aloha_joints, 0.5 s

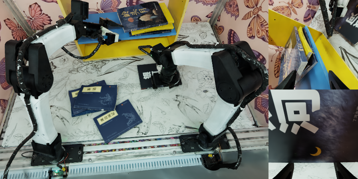R joints 26 102 61 -49 1 23, 269 -170 17, 1 0 -100, 5 -100 0, 72. L joints -17 121 98 -18 54 100, 472 21 191, 19 -91 -38, -50 24 -83, 60. Camera -115 2 710, 49 -4 -87, -8 -100 0
[-0.294, 2.113, 1.710, -0.318, 0.950, 1.738, 0.64, 0.459, 1.775, 1.072, -0.858, 0.014, 0.407, 0.77]

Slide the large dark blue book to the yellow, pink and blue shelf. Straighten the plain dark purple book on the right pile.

[-0.289, 2.099, 1.714, -0.250, 0.962, 0.854, 0.63, 0.397, 1.984, 1.360, -0.932, 0.022, 0.342, 0.78]
